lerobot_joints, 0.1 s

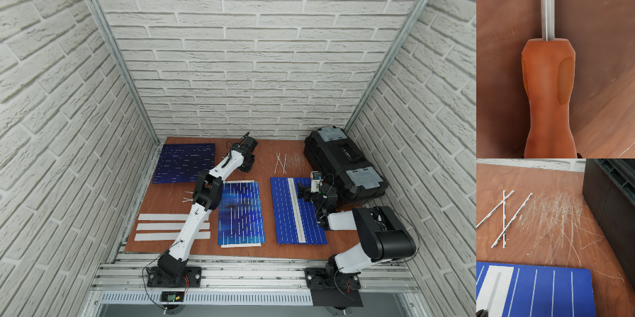R joints 5 89 19 47 3 -3, 380 -285 82, 92 1 -39, 4 -100 8, 94. L joints -29 154 142 -53 -3 -95, 536 8 22, 39 -17 -90, 83 -37 43, 28. Camera -122 63 878, 64 0 -77, 1 -100 0
{"right_j1.pos": 5.1, "right_j2.pos": 89.0, "right_j3.pos": 19.3, "right_j4.pos": 47.4, "right_j5.pos": 3.3, "right_j6.pos": -3.4, "right_grip.pos": 100, "left_j1.pos": -29.4, "left_j2.pos": 154.5, "left_j3.pos": 142.0, "left_j4.pos": -52.6, "left_j5.pos": -2.8, "left_j6.pos": -95.1, "left_grip.pos": 30}

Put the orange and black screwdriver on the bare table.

{"right_j1.pos": 5.1, "right_j2.pos": 89.0, "right_j3.pos": 19.3, "right_j4.pos": 47.4, "right_j5.pos": 3.3, "right_j6.pos": -3.4, "right_grip.pos": 100, "left_j1.pos": -29.4, "left_j2.pos": 154.5, "left_j3.pos": 142.0, "left_j4.pos": -52.6, "left_j5.pos": -2.8, "left_j6.pos": -95.1, "left_grip.pos": 26}
